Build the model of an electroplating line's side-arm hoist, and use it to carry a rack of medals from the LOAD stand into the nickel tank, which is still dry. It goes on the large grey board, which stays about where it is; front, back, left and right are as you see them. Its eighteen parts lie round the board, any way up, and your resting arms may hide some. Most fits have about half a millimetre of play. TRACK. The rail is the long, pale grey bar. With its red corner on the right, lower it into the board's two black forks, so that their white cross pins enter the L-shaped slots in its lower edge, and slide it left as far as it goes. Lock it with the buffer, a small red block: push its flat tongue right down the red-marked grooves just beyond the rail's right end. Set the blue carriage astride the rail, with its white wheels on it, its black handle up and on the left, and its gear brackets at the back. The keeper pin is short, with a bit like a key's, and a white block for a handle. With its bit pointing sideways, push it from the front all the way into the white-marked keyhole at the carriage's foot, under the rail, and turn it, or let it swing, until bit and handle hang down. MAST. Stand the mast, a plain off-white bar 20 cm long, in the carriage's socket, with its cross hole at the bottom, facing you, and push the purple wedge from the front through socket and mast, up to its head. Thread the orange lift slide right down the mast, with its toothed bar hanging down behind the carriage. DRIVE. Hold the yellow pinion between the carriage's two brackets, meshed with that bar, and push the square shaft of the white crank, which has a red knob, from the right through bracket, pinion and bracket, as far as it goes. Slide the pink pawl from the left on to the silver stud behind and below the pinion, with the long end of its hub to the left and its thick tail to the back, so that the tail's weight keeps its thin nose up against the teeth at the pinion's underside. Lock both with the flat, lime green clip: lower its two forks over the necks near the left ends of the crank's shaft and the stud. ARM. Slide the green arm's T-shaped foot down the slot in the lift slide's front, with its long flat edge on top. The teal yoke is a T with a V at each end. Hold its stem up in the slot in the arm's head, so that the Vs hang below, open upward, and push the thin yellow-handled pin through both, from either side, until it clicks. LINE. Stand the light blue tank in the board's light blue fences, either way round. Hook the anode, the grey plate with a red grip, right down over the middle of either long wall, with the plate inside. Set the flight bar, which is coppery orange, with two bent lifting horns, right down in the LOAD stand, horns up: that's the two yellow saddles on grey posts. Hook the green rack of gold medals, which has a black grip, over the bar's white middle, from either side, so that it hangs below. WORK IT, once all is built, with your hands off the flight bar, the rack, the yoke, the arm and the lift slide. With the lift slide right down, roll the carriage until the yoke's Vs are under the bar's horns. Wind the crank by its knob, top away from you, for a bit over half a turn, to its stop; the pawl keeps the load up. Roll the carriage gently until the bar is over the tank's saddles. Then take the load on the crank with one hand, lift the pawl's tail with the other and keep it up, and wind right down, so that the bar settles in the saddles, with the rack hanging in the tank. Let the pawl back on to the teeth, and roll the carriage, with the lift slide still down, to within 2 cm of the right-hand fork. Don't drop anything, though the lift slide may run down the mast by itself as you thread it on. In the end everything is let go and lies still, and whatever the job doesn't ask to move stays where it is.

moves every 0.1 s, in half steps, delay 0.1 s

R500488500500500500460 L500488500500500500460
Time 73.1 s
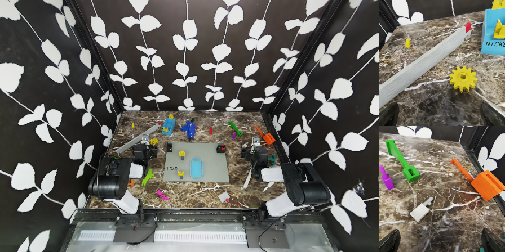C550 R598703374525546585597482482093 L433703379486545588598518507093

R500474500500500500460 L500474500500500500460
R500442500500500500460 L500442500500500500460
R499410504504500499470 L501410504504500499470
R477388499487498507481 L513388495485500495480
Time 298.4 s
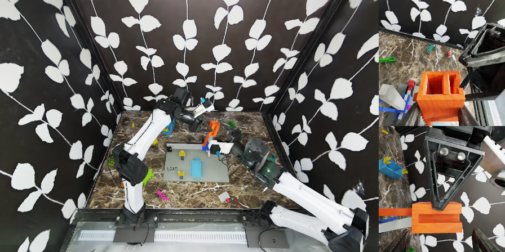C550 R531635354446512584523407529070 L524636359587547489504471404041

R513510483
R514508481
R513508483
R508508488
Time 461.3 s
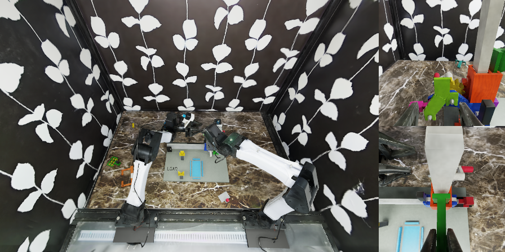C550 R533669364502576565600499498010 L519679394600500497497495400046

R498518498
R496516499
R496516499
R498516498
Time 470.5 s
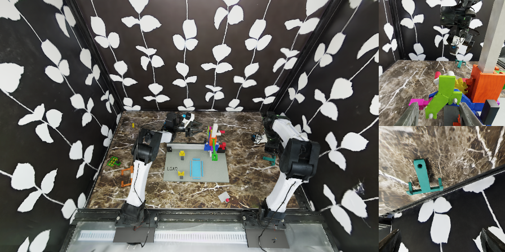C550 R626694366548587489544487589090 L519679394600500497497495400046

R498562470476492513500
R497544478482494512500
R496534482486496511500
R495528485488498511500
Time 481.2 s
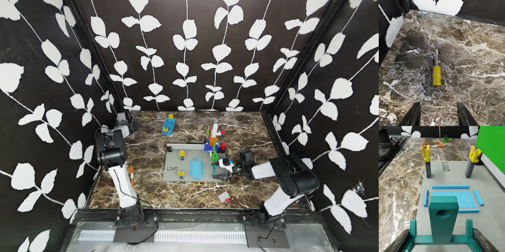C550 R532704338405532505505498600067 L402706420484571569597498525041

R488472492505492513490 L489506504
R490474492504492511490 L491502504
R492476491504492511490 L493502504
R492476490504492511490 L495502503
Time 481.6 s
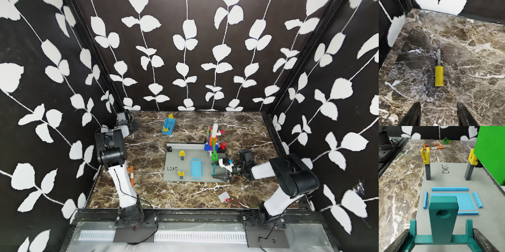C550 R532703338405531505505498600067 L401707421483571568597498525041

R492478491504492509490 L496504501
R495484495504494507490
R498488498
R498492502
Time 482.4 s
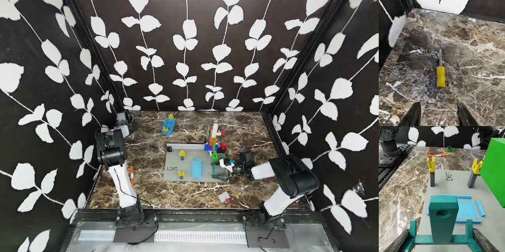C550 R531701337403526502501497600067 L400707421482571568597500525041

L498506509
L496514517
L494528528
L492534530
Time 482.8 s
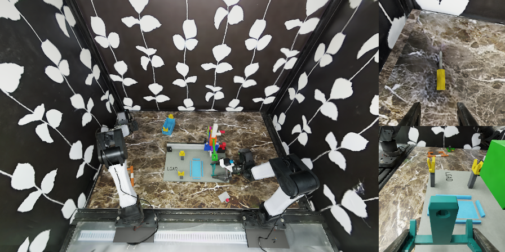C550 R531700337403526502501496600067 L400708423482571568597500525041

L495528524
L496518521
L496510521
L496504519
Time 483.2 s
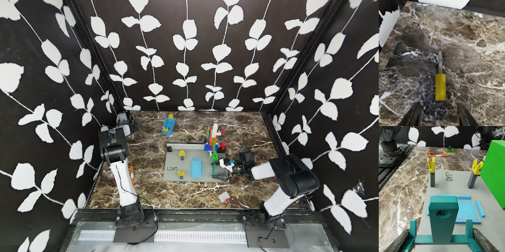C550 R530700337403526502501496600067 L399714426483572567597500525041

L498506517
L497508515
L499504513
L499506513
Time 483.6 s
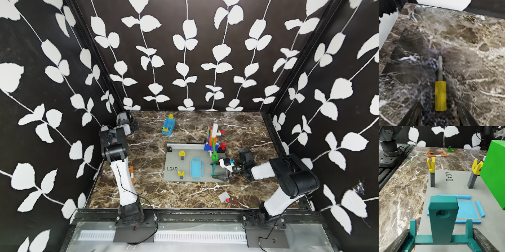C550 R531700337403526502501496600067 L398715428483572567597500525041

L499508513
L498508517
L498510517
L499506513
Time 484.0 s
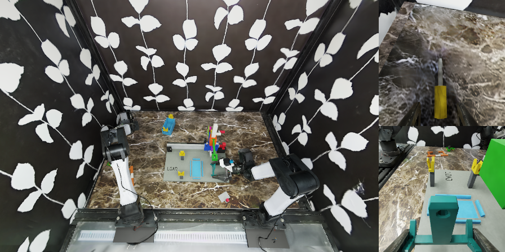C550 R531701337403526502501496600067 L398717430483572567597500525041

L500502508
L501498504
L501496506
L501496506
L501498504
hold
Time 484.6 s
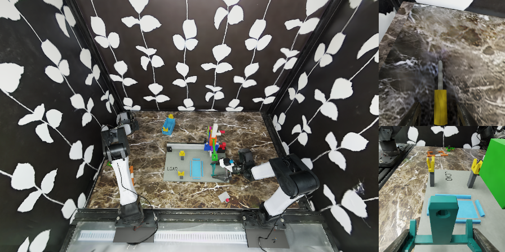C550 R531701337404526502501496600067 L397718431482572567597500525041

hold
hold
hold
L502504500
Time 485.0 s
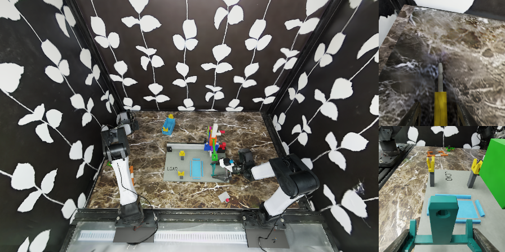C550 R531701337404526502501496600067 L397717431482571568597500525041

L502504500
L502502498
L502500500
hold
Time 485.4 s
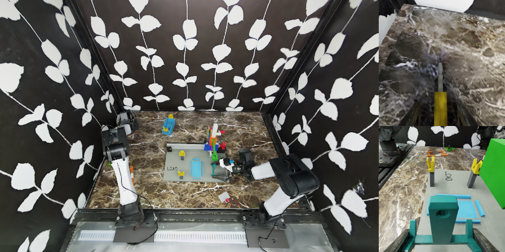C550 R531701337404526502501496600067 L397718431482571568597500525041

L502500500500500500460
L500500498500500500460
L500500498500500500482
L502500498500500500488
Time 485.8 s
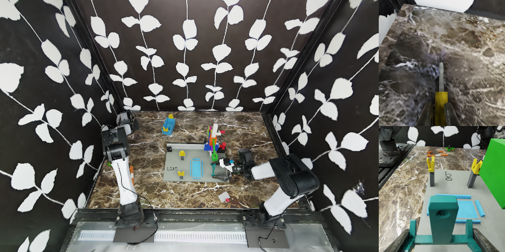C550 R531701337404526502501496600067 L397718431482571568597500525013

L502500500500500500488
L502500498500500500488
hold
hold
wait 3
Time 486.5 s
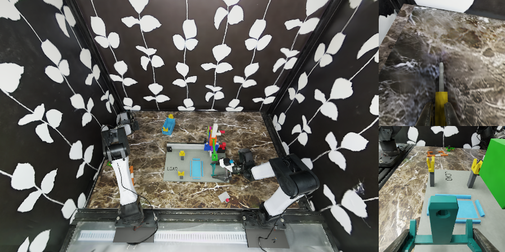C550 R531701337404526502501496600067 L397718431482571568597500525013

L500486498
L500474498
L514452489498504500490
L527430482496508499490
L550418477496516499490
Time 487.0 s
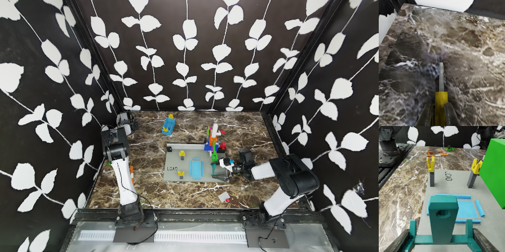C550 R531701337404526502501496600067 L397717430482572568597500525013

L570410483498524500490
L588420483498532500490
L599436483496538499490
L600446478495540497490
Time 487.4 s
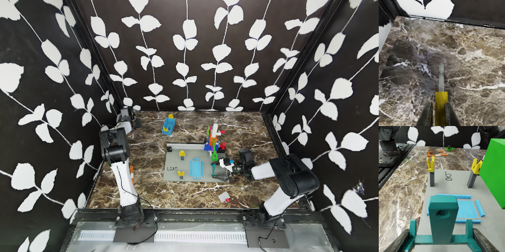C550 R531701337404526502501496600067 L406707428488572568599501517013

L597448477495540497490
L570456483497530497490
L572450482498530498490
L577450479498532498490
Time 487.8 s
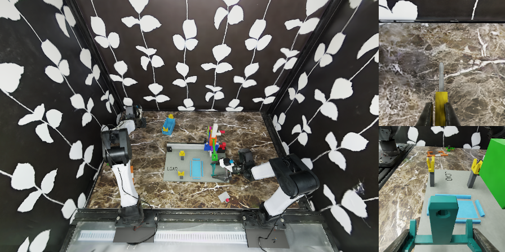C550 R531701337404526502501496600067 L418703425499575567600500501013

L591444474497538497490
L574448482501532496490
L573448478501532496490
L576448473499534496490
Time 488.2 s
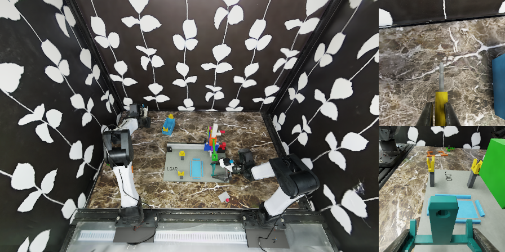C550 R531701337404526502501496600067 L430699423509576565599499487013

L587444467499538496490
L596438463501542496490
L602434460501542496490
L597438457501542494490
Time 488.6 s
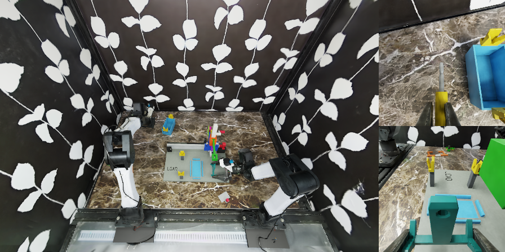C550 R531701337404526502501496600067 L441694420520576561596498472013

L592442453501542494490
L589442450501542494490
L589440448501542494490
L590438444500542492490
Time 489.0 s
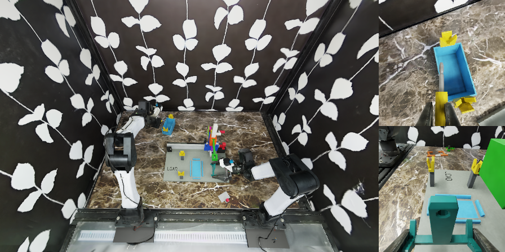C550 R531701337404526502501496600067 L454689414532577556589496455013

L590436442502544491490
L588432442502542491490
L585430439504542491490
L585428437504542489490
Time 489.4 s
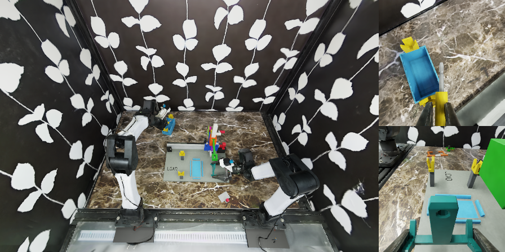C550 R531701337404526502501496600067 L466685407543577548579493440013

L582426435504542489490
L579426432503542487490
L577426430503544487490
L576426426505544487490
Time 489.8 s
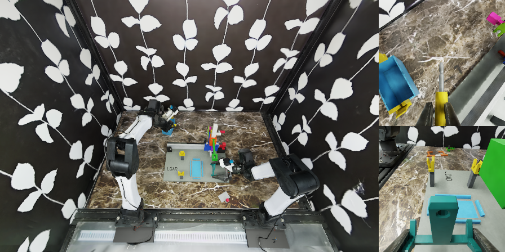C550 R531701337404526502501496600067 L477680398553576538567490426013

L573426423505542485490
L573428419503542485490
L572432415501542485490
L569438411499542484490
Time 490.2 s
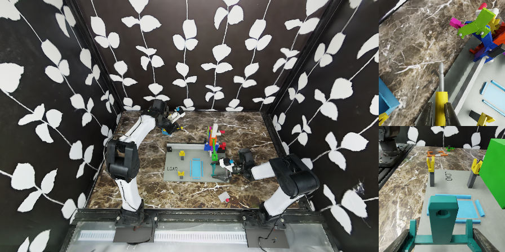C550 R531701337404526502501496600067 L487675388562573528552488415013

L566440410499542484490
L562438409498540482490
L559440405496540482490
L559446401494540481490
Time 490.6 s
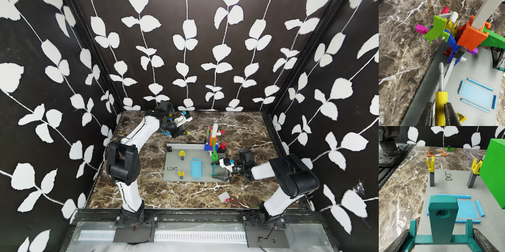C550 R531701337404526502501496600067 L497671377569571514535484408013

L555452402492540481490
L552462399486540483490
L549472395482538483490
L542476403481534486490
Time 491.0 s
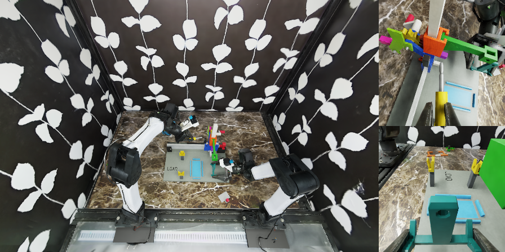C550 R531701337404526502501496600067 L505669365573568499518479404013

L539494408477530487490
L531508416473526489490
L522512430474520493490
L518516443474516495490
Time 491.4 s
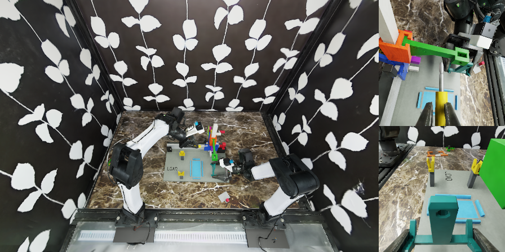C550 R531701337404526502501496600067 L511670355574566484505471404013

L515522454474512495490
L512522459475510497490
L508522463477508499490
L510514469479508498490
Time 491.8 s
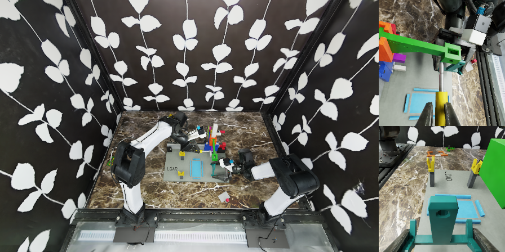C550 R531701337404526502501496600067 L512674350572565477502464407013

L508512470481506496490
L506508472483506496490
L506506472483506496490
L509504474483506496490
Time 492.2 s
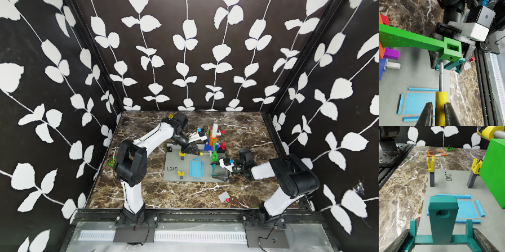C550 R531701337404526502501496600067 L513677349571565473501461408013

L509508474481506498490
L509508474481504498490
L507504476483504498490
L505498476485504495490
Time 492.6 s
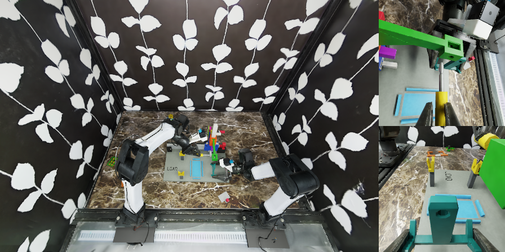C550 R531701337404526502501496600067 L513680348570565471501459409013

L504494479487502495490
L504494479487502495490
L504492481487502495490
L506490482489502494490
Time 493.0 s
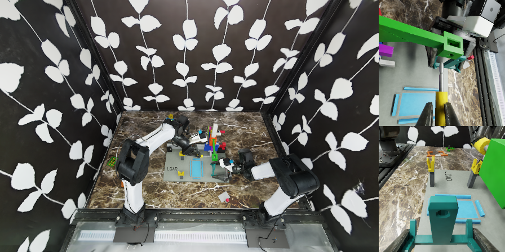C550 R531701337404526502501496600067 L513680347570565470501457409013

L505490485491502496490
L503494487491502498490
L500496492494502499490
L499498496
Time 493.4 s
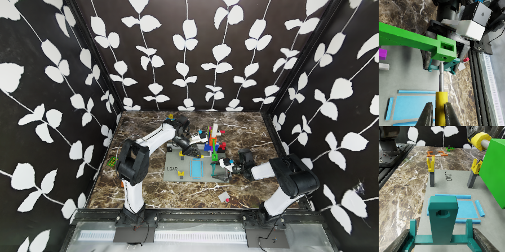C550 R531701337404526502501496600067 L514679346571562467499454411013

hold
L501498504
L501496506
L501496506
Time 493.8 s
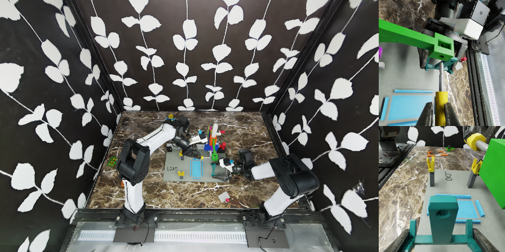C550 R531701337404526502501496600067 L514679345571561466499452412013

L501498504
hold
hold
hold
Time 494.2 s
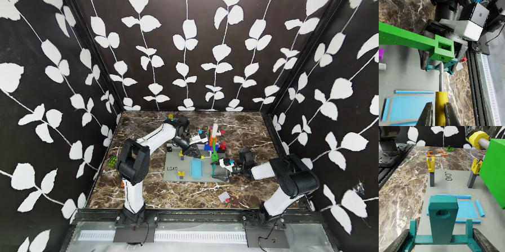C550 R531701337404526502501496600067 L514679345571561466499453412013

R502498508
R501498516
R503498522
R503500522
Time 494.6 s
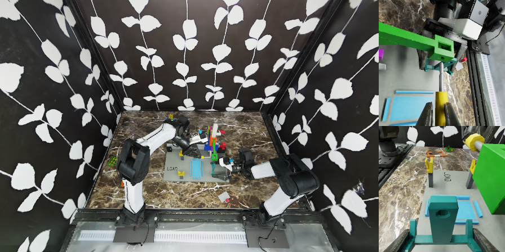C550 R530700338403526502501496600067 L514679345571561466498453412013

R504506518
R506510517
R506512517
R505512515
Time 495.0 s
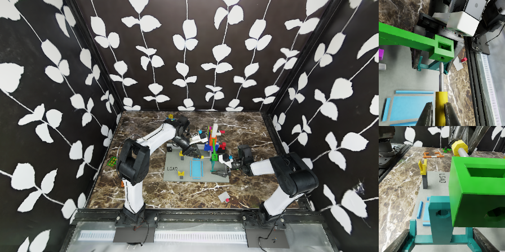C550 R530698342404526503502495600067 L514679345571561466498453412013

R506510509
R506510507
R504508509
R504508509
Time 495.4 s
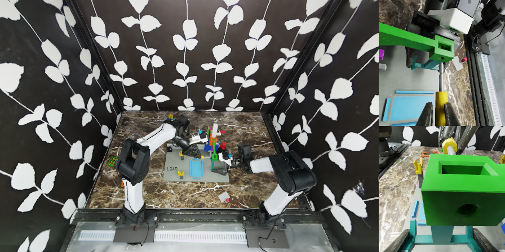C550 R530699345404527503502495600067 L514679345571561466498453412013

R505510505
R506510499
R505506495
R503500495
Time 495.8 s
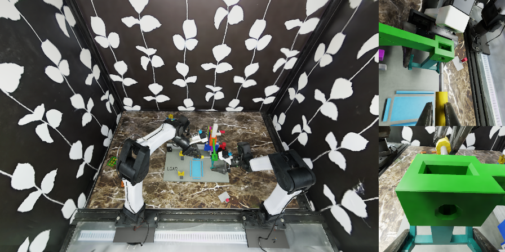C550 R530699346404527503502495600067 L514679345571561466498453412013

R503500497
R503498497
hold
R504498499
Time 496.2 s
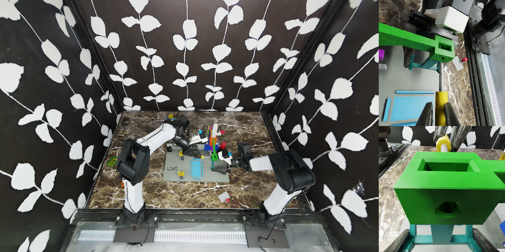C550 R530699346404527503502497600067 L514679345571561466498453412013

hold
hold
hold
hold
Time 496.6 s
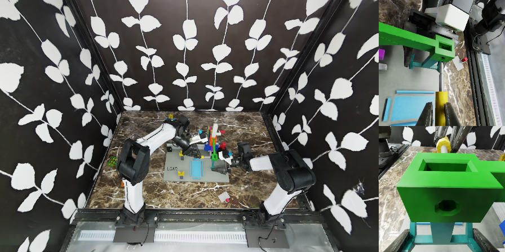C550 R531698346404527502501497600067 L514679345571562466498453412013

hold
hold
hold
hold
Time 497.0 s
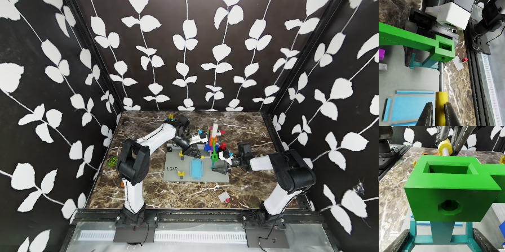C550 R531698346403526502501496600067 L514679345571562466498453412013

R500502500
R500500500
R500496500
R500494500
R500492500
R500490500
R498488500
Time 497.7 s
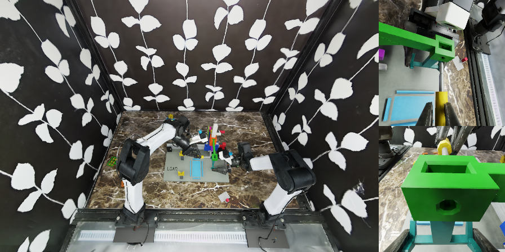C550 R531698345404526501501498600067 L514679345571562466498453412013

R498484500
R498484502
R498486502
R498486502
